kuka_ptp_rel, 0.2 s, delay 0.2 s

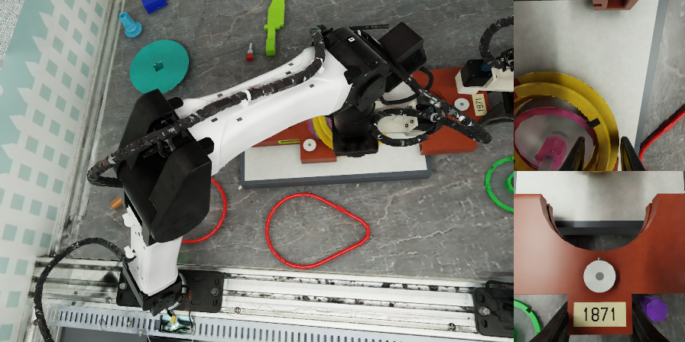R joints -3 110 72 -56 -31 -99, 332 -236 57, -2 52 -86, 100 6 1, 50. L joints -51 121 98 -63 3 38, 262 -25 73, 1 -7 -100, -100 -5 -1, 29. Camera -1 3 712, 31 21 -93, 7 -98 -20

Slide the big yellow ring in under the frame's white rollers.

R: GRIP(10.0)
L: PTP_REL {A1 -0.19, A2 0.00, A3 0.02, A4 0.03, A5 0.06, A6 0.12}
L: GRIP(24.8)
